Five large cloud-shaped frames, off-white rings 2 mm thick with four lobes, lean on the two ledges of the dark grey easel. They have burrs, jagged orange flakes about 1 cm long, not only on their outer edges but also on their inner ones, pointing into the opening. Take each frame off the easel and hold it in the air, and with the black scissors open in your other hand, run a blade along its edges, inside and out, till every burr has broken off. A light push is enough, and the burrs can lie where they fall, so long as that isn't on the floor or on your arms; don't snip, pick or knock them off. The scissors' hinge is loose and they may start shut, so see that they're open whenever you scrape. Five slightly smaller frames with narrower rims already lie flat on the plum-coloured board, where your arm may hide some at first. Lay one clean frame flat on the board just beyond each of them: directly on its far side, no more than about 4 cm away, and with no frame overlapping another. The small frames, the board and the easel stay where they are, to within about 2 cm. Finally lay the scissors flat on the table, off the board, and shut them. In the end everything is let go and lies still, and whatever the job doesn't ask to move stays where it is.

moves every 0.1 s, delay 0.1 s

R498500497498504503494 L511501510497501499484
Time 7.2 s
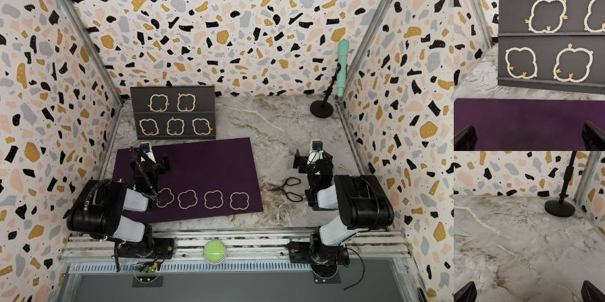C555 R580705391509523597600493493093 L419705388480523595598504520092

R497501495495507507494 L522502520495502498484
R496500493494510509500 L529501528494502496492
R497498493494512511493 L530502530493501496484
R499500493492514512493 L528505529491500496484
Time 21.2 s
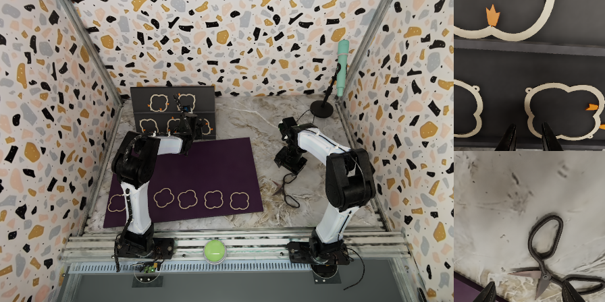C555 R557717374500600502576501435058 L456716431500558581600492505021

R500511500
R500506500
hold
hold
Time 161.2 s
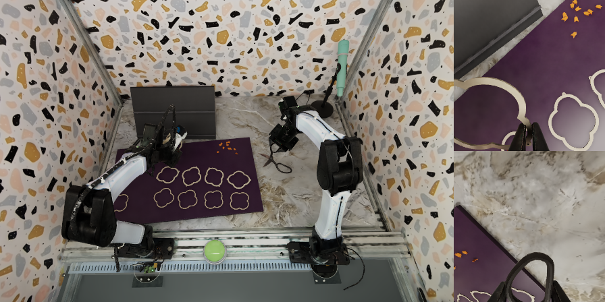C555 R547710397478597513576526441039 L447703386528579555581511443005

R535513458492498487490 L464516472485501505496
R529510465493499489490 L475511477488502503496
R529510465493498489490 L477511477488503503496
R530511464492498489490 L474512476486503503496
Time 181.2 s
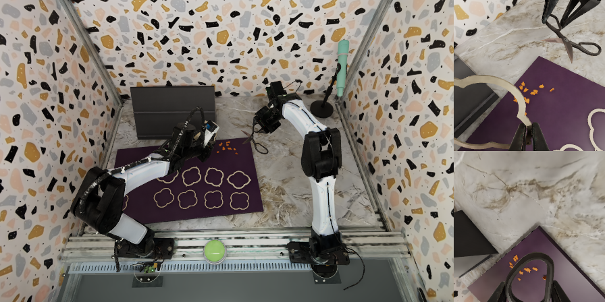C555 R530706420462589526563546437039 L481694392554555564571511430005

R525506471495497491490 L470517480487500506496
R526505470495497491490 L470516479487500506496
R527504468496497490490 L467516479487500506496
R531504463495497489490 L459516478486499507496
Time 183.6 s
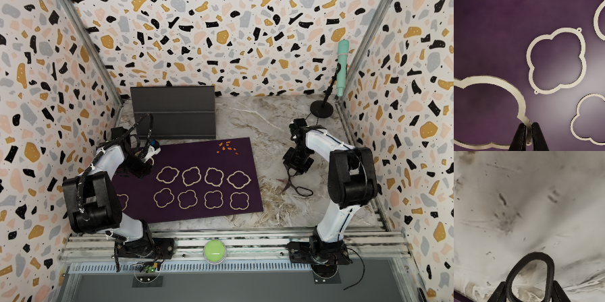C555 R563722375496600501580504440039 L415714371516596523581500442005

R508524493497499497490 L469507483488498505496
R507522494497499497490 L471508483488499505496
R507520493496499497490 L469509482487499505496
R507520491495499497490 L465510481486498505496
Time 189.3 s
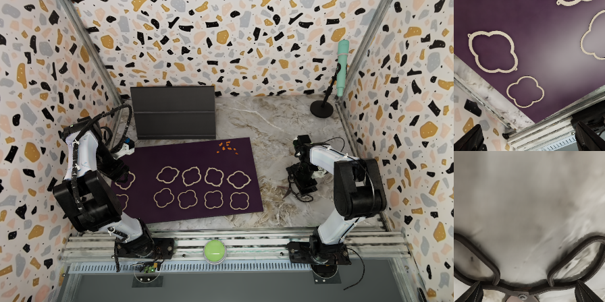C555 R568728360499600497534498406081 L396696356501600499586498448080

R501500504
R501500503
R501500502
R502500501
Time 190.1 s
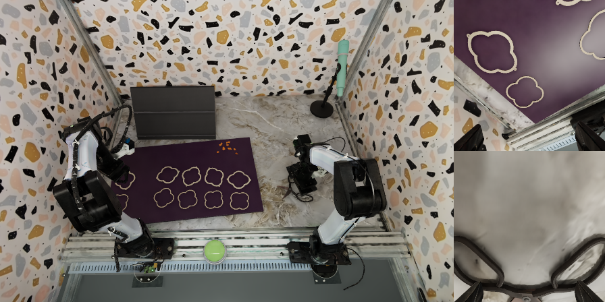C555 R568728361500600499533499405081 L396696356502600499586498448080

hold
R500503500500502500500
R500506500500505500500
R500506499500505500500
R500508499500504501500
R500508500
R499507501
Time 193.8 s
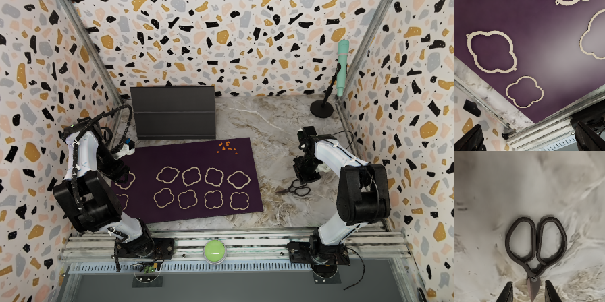C555 R570715364500600502526502403036 L396696356502600498585498448080

R500467490496498500517
R500484490496498500500
R500494493497498500500
R499495498
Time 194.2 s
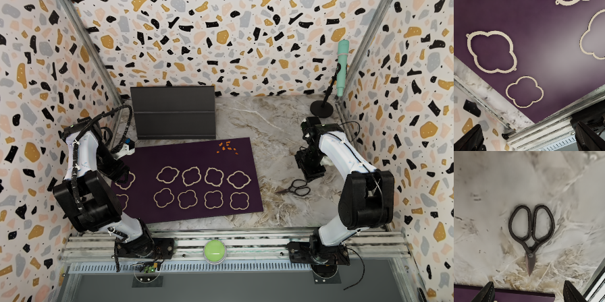C555 R570705362500600499526499403060 L396696356502600498585498448080

R499495502
R499495504502498500500
R499496505502498500500
R499497504
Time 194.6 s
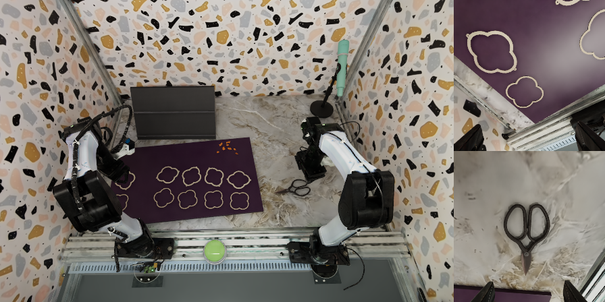C555 R570705361500600497526497404060 L396696356502600498585498448080

R499498502
hold
hold
hold
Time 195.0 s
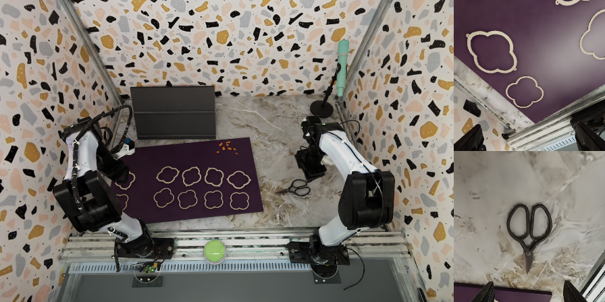C555 R570704362500600498527498404060 L396696356502600498585498448080

hold
hold
hold
hold
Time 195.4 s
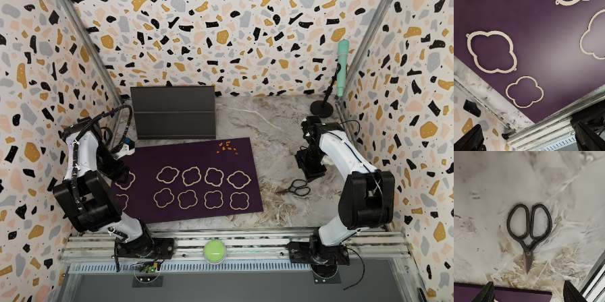C555 R570704362500600498527498404060 L396696356502600498585498448080

hold
hold
hold
hold
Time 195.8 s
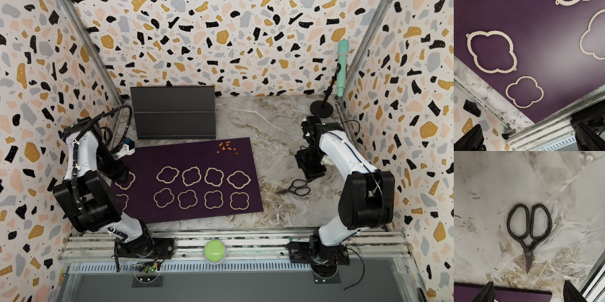C555 R570704362500600498527498404060 L396696356502600498585498448080

hold
hold
hold
hold
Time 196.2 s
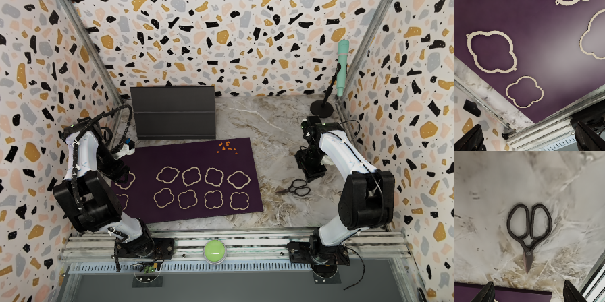C555 R570704362500600498527498404060 L396696356502600498585498448080

done
